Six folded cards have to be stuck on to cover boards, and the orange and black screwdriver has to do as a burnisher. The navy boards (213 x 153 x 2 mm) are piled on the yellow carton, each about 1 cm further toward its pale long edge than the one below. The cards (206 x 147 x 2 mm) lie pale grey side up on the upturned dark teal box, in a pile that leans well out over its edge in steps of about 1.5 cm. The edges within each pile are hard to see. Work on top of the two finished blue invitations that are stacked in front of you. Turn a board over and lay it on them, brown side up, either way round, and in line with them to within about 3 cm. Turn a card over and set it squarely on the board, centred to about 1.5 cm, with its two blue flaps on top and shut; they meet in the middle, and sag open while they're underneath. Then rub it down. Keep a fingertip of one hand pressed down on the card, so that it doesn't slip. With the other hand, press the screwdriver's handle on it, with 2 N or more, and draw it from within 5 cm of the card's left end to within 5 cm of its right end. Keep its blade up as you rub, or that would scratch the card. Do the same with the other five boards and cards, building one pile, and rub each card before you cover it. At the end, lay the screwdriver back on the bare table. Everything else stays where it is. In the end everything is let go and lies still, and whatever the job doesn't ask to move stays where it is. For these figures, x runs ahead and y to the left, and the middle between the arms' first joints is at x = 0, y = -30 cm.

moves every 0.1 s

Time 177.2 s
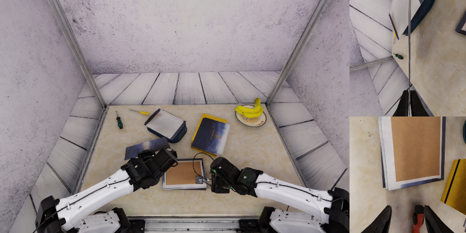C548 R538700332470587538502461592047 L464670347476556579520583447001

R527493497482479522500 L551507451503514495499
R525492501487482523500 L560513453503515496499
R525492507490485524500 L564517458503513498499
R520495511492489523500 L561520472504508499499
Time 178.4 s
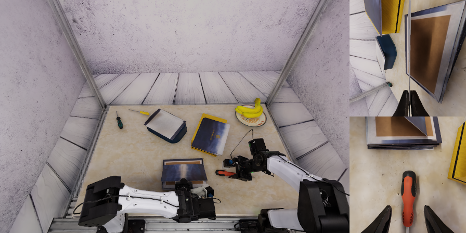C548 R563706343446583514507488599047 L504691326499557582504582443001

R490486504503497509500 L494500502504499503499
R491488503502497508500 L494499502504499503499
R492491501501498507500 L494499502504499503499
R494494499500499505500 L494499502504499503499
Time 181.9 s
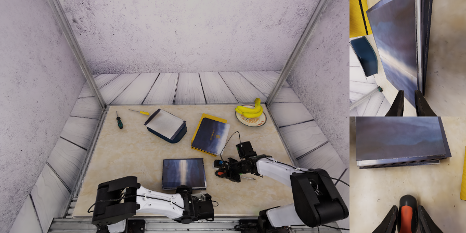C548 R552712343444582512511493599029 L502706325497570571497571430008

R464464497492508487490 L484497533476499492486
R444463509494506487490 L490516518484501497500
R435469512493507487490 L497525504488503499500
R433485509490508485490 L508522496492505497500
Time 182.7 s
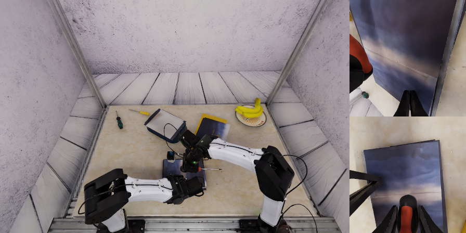C548 R507701346465594501511503599029 L495712332495580560501560420000

R436493510500506494490 L503513494496502498500
R455497508501504497490 L505509495496502498500
R471501508502503500490 L506508495496502498500
R491507505 L505508495496502498500
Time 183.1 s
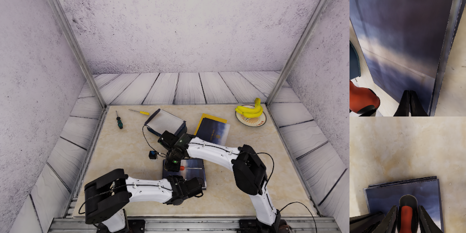C548 R487701348468595502512502599029 L494713332494580560500560420000

R497509504 L506508495496502498500
R497511506 L505508495496502498500
R498515505 L506508495496502497500
R501516504500501500490 L505508495496502498500
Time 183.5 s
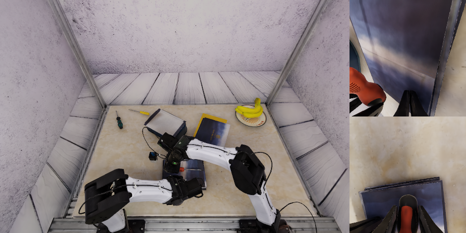C548 R487705348469595503514502599029 L494713332494579561500561421000

R504515502 L505507496496502498500
R504511502500500500490 L505507496496502498500
R505511500500500499490 L505506496496502498500
R505510500 L505506496496501498500
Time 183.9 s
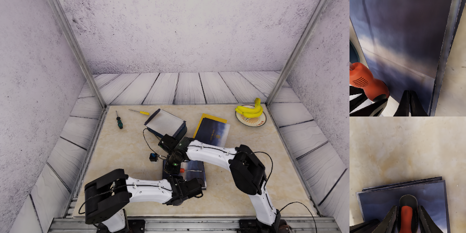C548 R488707347469595503514501599029 L494713332495579561500561421000

R505510500 L505506496496501498500
R505510500 L505506496496501498500
R505510500 L505506496496501498500
R505510501 L505506496496501498500
R505510501 L505506496496501498500
R505510500 L505506496496501498500
R505510500 L505506496496501498500
R505510500 L505506496496501498500
R505510501 L505506496496501498500
R505510500 L505506496496501498500
R505510501 L505506496496501498500
R505510500 L505506496496501498500
R508509501 L505506496496501498500
R509508501499499499490 L505506496496501498500
R517507501500498499490 L505506496496501498500
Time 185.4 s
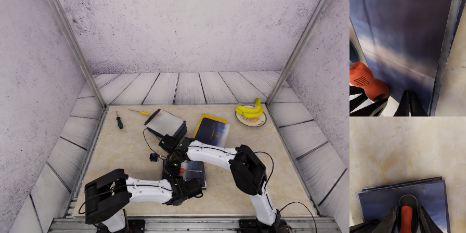C548 R488707347467594503514501599029 L494713332495579561500561421000

R524506502 L505506496496501498500
R534506502499497497490 L505506496496501498500
R543506503499498495490 L505506496496501498500
R552506503498499493490 L505506496496501498500
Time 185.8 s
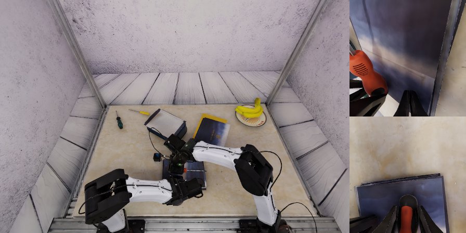C548 R492707348462593503511501599029 L494713332495579561500561421000

R556506501498499492490 L505506496496501498500
R556506500498499492490 L505506496496501498500
R554506498498499492490 L505506496496501498500
R554506497498499492490 L504506496496501498500
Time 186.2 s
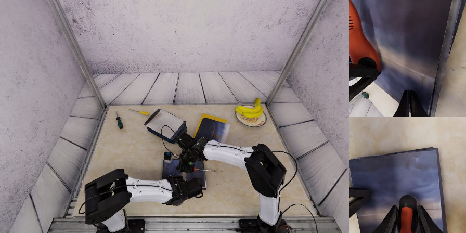C548 R502707349463593503511501599029 L494713332495579561500561421000

R553506497498499493490 L504506496496501498500
R554506496498499493490 L504506496496501498500
R554506496498500493490 L504506496496501498500
R555504491496501491490 L504506496496501498500
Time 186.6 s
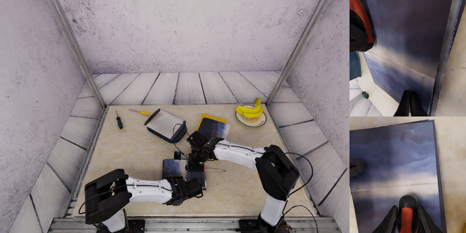C548 R515707350463593504511501599029 L494713332495579561500561421000

R556503488494502489490 L504506496496501498500
R548490486493502489490 L504506496496501498500
R540478484492501490490 L504506496496501498500
R525464490497498497490 L502507495495501499500
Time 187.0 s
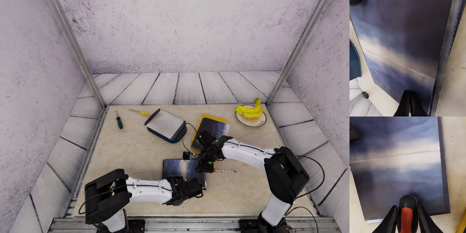C548 R527706347471596499515506599029 L494713332495579561500561421000

R510451500503495506490 L500507494495501500500
R515458501508494514490 L496501493494501503500
R526470495508493519490 L491495491493501506500
R545491484506496519490 L493480493493501505500
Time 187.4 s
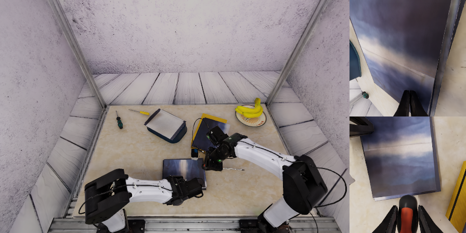C548 R533698347464593503513502599029 L494713332495579561500561420000

R552504479505497518490 L495464494493501504500
R544508484505500515490 L506451500494497492500
R534507490507502513490 L517443505495493481500
R515504499507500510490 L516446518494482465500
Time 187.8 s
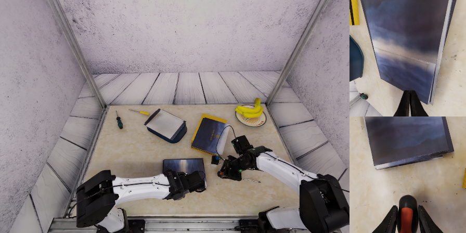C548 R553704340455589505520505598029 L496704330498584554502554416000

R503503502507498508490 L511452529491472454500
R495502506506497507490 L501463539489464445500
R494504506505497506490 L499469543489461440500
R494507504504497505490 L495478543489461439514
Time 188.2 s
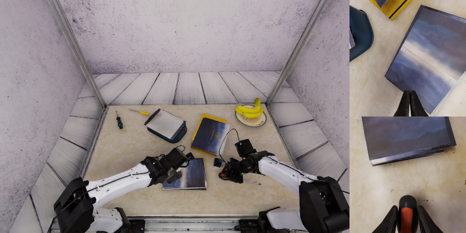C548 R555708340453588508520502598029 L493695343522584549559529424001

R495509503503498505490 L495479544489461437505
R496509501502498504490 L494474547491462435518
R496507500501498504490 L493467549492463433514
R496503501501498504490 L490459552494465432531
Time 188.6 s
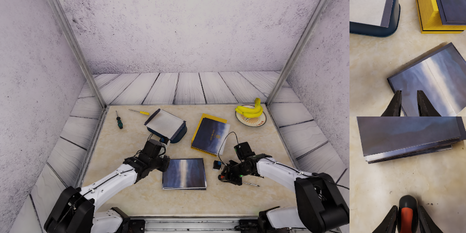C548 R555713339452588508519502598029 L485696355542573554589478460024

R496500500500498504490 L487453554496467431521
R497500499500498503490 L481453553497469432520
R498500498499498503490 L477456551497472434510
R499500498499499503490 L474461547496474438505
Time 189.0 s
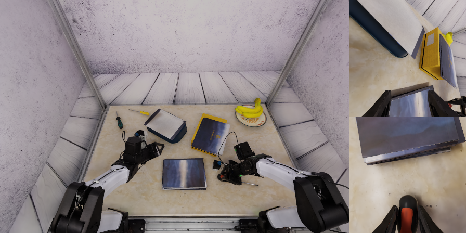C548 R554713340451587508519501598029 L475693370555549567567426499049

R499500498 L471462545497476441500
R499500498 L472469539498480450500
R499500498 L472476534498483458500
R499500498 L480481525500488471500
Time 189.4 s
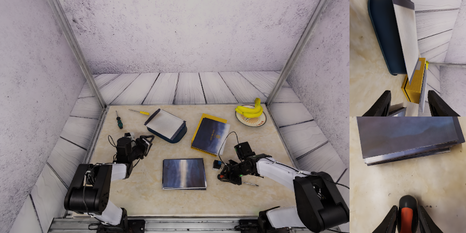C548 R554713340450586508519502598029 L465693381555533577525406522049

R499500498 L486484518502492481500
R499500498 L493481512505496489500
R500500498 L495481508506498493500
R500500498 L496482507506499496500
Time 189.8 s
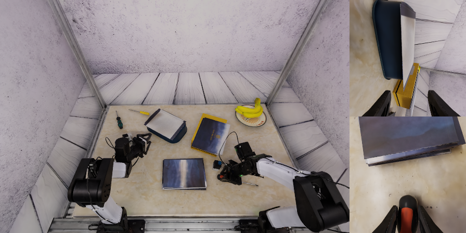C548 R554713339449586508518502598029 L464692383554528579513404525049

L497484506506499498500
L497486505505499499500
L497487505505499499500
L497489504505500500500
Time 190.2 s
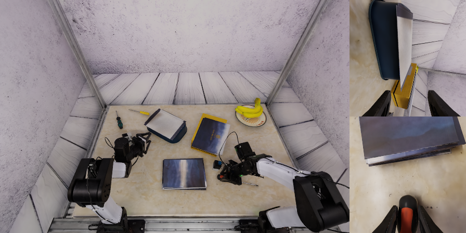C548 R554713339449586508518502598029 L463691383554526580511404524049

L498490504504500500500
L499493503
L501494502
L501495502
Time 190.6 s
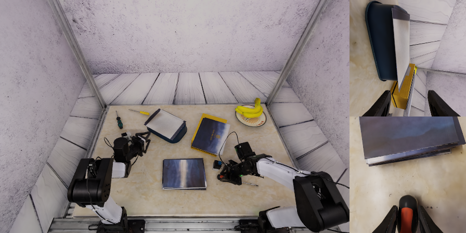C548 R554713339449586508518502598029 L463690384554524580511403522049

L500496502
L500496502
L500498501
hold
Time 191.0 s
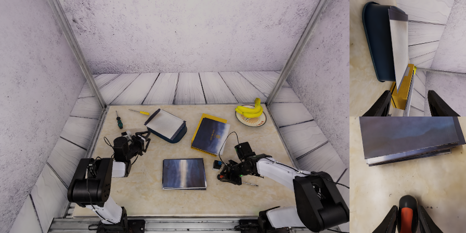C548 R554713339449586508518502598029 L463689385554523581511403521049

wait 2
R500500500501500500514
R500500501
R500501499500499499526
R500501499500499499514
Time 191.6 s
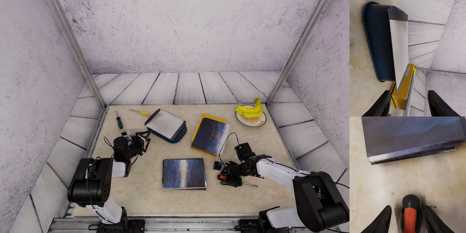C548 R554713338449586506518504598051 L463689385555523581511403521049

R504496493497498499508
R507492486494498499500
R506473499496506506500
R504453516499516514500
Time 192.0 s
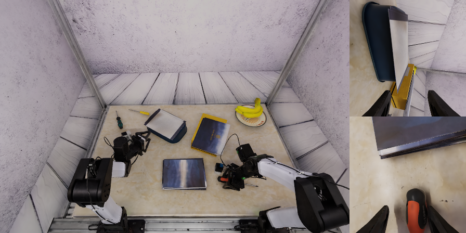C548 R557712335449586501521511597055 L463689385555523581511403520049

R503440539502531526500
R503438550501542535500
R508448551496546541500
R511454553494546545500
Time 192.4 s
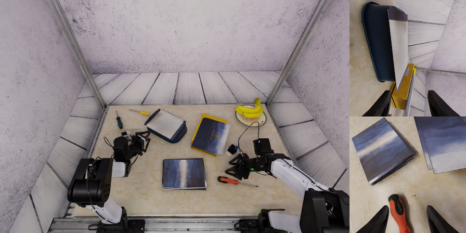C548 R562698347432569526555524580055 L463689385555523581511403520049

R512463548491540547500
R512467546491534547500
R510470544491526545500
R509473542490520542500
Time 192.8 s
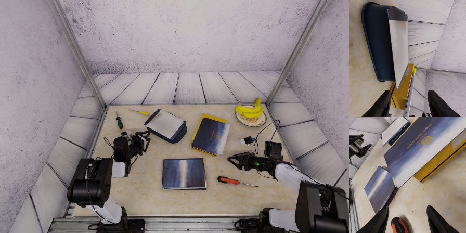C548 R568696357423544546563561548055 L463689385555523581511403520049

R508473539490514540500 L500497501502500500500
R507473537490510538500 L500493502504499499500
R508474535488506536500 L501488505508499498500
R508475533486502535500 L503485509513499497500
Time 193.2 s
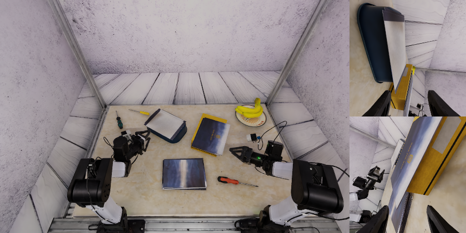C548 R569696365417523550538589523055 L463686385555519582511402516049

R511477534485500532495 L506496512513499495500
R513477536485498530495 L507510515512499493500
R514480537490498523500 L510525517506499493500
R513485535493499517500 L512530518503498493500
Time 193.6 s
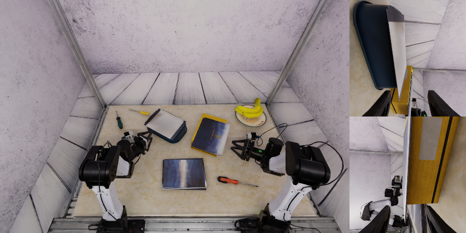C548 R572698374412508547509600499051 L465694389556513582507401511049

R504488529499500509500 L513521520503498495500
R497490525503501504500 L512516520502497496500
R488492519506501501500 L511509519502497497500
R483494518507501499500 L511507519501497498500
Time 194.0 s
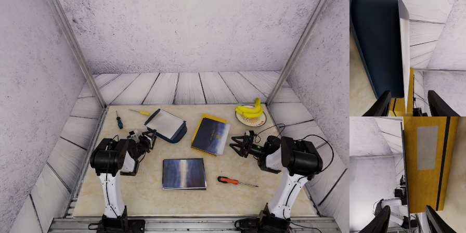C548 R571698379411505546501600492051 L470698395557510582505401508049

R483496516507501498500 L510509516
R487495516508502498500 L509510513
R493495515508503498500 L506513509497498498500
R496496513508503498500 L504515506496498498500
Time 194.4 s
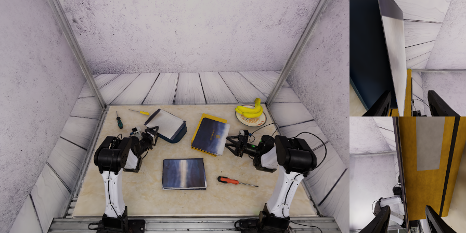C548 R566699380410505543501600492051 L472697399557507582505400505049

R499494512508503498500 L502516503496498499500
R501493512508503498500 L501515501496498499500
R502493512508503498500 L501514500496498499500
R502493511508503498500 L501514500496498499500
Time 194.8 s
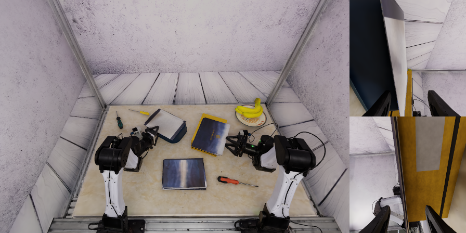C548 R565699380410505543501600491051 L473698400557507582505400505049

R502493511508503498500 L501514500496498499500
R501493511508503498500 L501512499496499499500
R501494509507503498500 L500506500
R500495506505502499500
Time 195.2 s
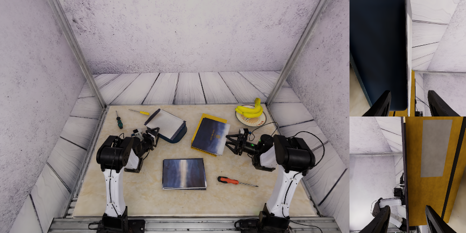C548 R565698382411504546502600496051 L473701400556510582504400509049

R501497503503501500500
R501499502
hold
hold
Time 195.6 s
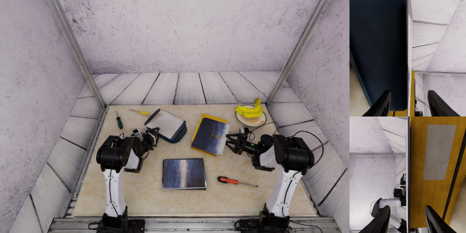C548 R566698383411503546502600499051 L473701400556510582504400509049

hold
hold
hold
R500500499500500500460 L500500500500500500460
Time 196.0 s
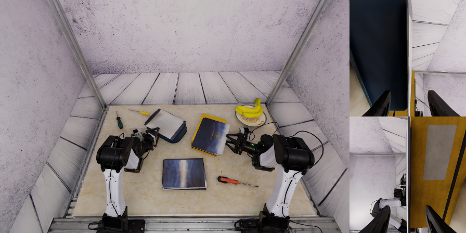C548 R566698383411503546502600499042 L473701400556510582504400509040

R500500499500500500460 L500500500500500500460
R500500499500500500467 L500500500500500500468
R500500499500500500488 L500500500500500500489
hold
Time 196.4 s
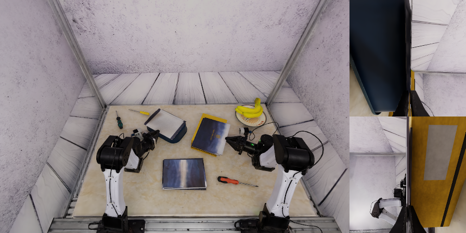C548 R566698383411502546502600499002 L473701400556509582504400509002

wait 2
R500500499
R500499499
R500493500499500502499 L500495499500500499498
R500486500498500503499 L500489499501500497498
R498480500499502501499 L499482499502500500498
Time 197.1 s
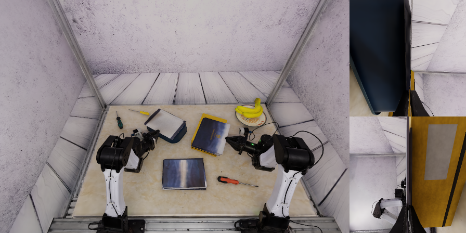C548 R566697383411502546501600497002 L473701400556509583503400509002

R497475499501503499499 L499476498503500503498
R488470493506505492499 L497469493505499513498
R479470487510506486499 L495468486505499523499
R470472478514506477499 L491462476508499533499
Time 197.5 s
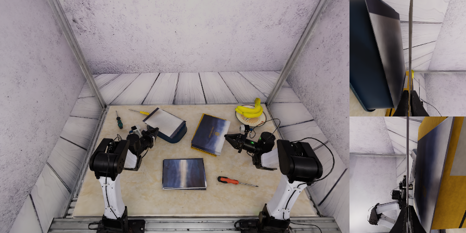C548 R561687380413505550507600503002 L472692398554512583514401505001

R468476473518506471499 L489459469510499539499
R470483470521507464499 L487463463510500544499
R472491468522507459499 L486470461508500547499
R476497467524507452499 L484479460507500552499
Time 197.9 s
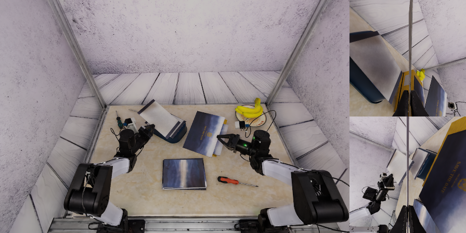C548 R550676372417515554532591525002 L469675390548517586545411492001

R479499466525506447499 L482485459506500555499
R483497466527505443499 L479487458506501561499
R486491468529503442499 L477483460507501565499
R490485470529501441499 L477477462507502570499
